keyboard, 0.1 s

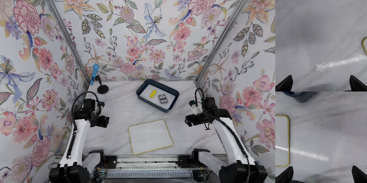R 363 722 348, -9 94 33, 97 0 26, 93. L -250 723 341, 8 94 33, 97 0 -22, 92. Camera 886, -1 77 64, 100 1 0

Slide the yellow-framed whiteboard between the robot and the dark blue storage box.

esc
